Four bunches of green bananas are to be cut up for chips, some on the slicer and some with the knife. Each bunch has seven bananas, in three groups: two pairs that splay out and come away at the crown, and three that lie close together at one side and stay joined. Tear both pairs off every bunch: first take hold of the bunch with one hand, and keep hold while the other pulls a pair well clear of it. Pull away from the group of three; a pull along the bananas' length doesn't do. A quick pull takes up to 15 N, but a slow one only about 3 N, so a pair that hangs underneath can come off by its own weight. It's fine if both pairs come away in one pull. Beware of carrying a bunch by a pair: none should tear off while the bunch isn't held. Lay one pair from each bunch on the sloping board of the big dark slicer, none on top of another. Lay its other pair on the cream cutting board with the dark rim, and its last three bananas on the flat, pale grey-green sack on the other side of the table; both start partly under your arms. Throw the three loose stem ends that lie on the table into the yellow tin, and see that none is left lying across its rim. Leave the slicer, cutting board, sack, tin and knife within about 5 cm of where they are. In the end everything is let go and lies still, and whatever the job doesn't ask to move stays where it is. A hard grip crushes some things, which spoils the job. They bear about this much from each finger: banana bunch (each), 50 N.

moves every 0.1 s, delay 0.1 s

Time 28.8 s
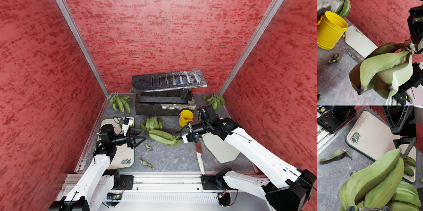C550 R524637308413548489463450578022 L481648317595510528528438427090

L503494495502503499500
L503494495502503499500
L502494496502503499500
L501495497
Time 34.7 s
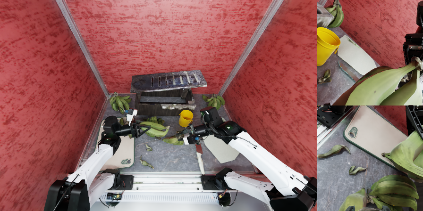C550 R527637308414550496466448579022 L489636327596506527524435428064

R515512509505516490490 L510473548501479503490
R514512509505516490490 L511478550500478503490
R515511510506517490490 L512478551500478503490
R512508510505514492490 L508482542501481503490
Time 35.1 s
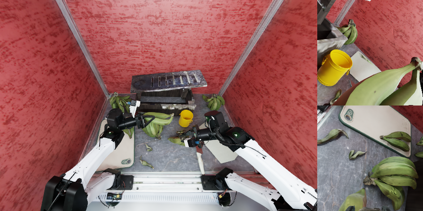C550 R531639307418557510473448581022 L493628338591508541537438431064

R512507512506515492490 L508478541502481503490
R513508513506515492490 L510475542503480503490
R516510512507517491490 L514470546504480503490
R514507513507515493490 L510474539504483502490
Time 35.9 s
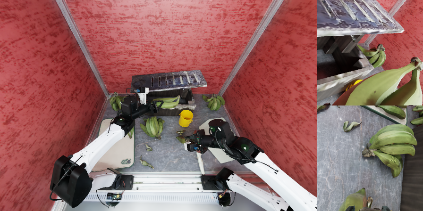C550 R539644307431565531484444581022 L503620358574516565560442445064

R518505517508517492490 L508469536506481501490
R521506518509519491490 L509469538506479501490
R523508517509520490490 L513467541506478501490
R527509516510522489490 L516466542507476501490
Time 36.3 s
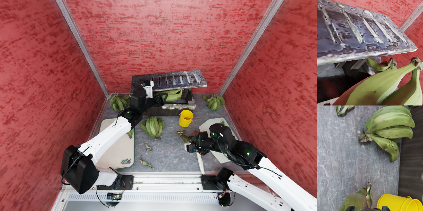C550 R543646308439567542490441580022 L509615368563518575570445454064

R530508518511524488490 L514467543507474502490
R529508518510523488490 L508470537507476501490
R533509519511525487490 L507473537507474502490
R537509520512528486490 L507477538507471503490
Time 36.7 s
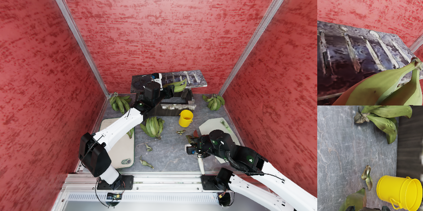C550 R548649308451569553496437578022 L517609378549518586579450465064

R543511519514531484490 L510480541507468503490
R547510519515533483490 L511487540507468504490
R552509520516534482490 L505498540506470504490
R555507519516535481490 L499504542506472504490
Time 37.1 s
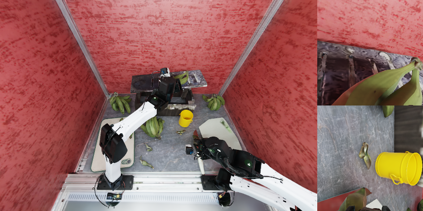C550 R554654309469569565504432573022 L524606390527515595588457482064

R557506518517535479490 L493508541505478502490
R558505516517534478490 L492509539504485501490
R559504514517533476490 L490505532504490499490
R560504512517532474490 L489502529504492499490
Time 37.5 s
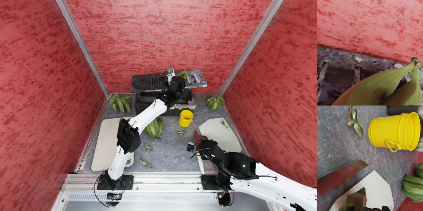C550 R563658311490566575514427567022 L528611399512514598592461494064

R560502509516531472490 L490502520503494499490
R560500507517530471490 L493501513502495499490
R559498506516529469490 L495500507502496499522
R557497505516527468490 L495500507502496499522
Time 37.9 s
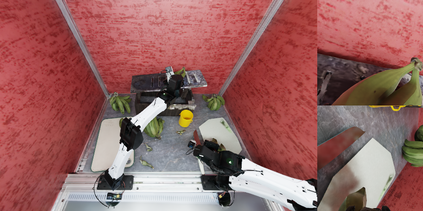C550 R574664312519563576521422559022 L526611405509512599592461496064

R549503505515521470490 L496501507501496499516
R541507504514514472490 L496502507501496500500
R533506504513508475490 L498505506500497500500
R524501506512503478490 L500512505
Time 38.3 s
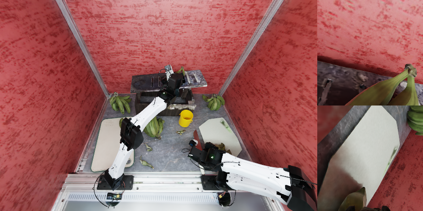C550 R584675312546556569523417551022 L524608406507509599591459497085

R519498507511500480490 L501516504497499503500
R516499505509500482490 L501514503497499502500
R514500504507500485490 L500509501
R513501503505500487490 L500504500
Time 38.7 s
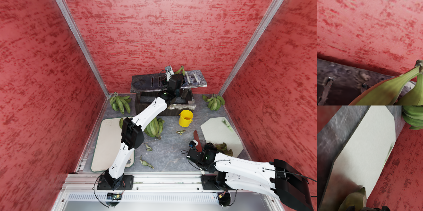C550 R586678314552548571517413546022 L525610407505509599591460499085

R512502501505500489490 L500503500
R512503500503500489490 L500503500
R511505499502500490490 L500503500
R511507499502500491490 L500502500
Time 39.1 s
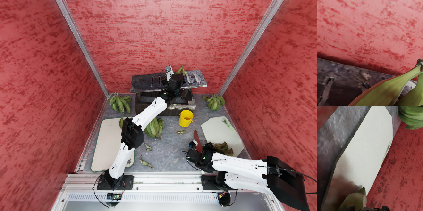C550 R587679314553543573513411544022 L525611407505510599592460499085

R510506498501501492490
R509505498501501493490
R509503497500501494490
R509502497500501495531
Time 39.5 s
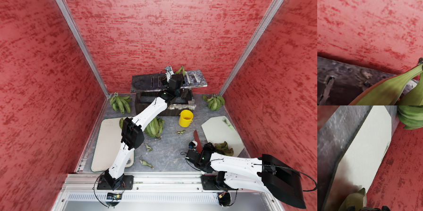C550 R588680315554541574510410543022 L525611407505511599592460500085

R509502497500501495531
R511500497500501493521
R513497496500500490500
R511495497500500490500
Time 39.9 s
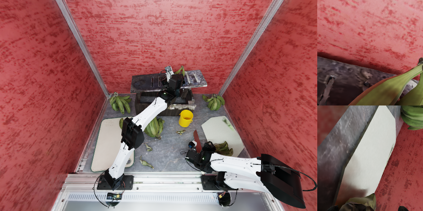C550 R587683315553543573515411542052 L525611407505511599592460500085

R509493499500500491500
R508493499500499492500
R505494500500499494500
R503495500500499495500
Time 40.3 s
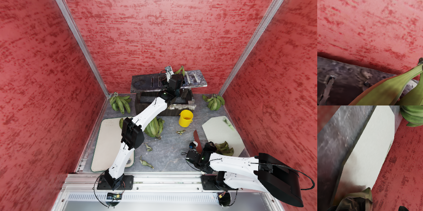C550 R589682314555541573511410542052 L525611407505511599592460500085

R501496500
R500498501
hold
R498500501
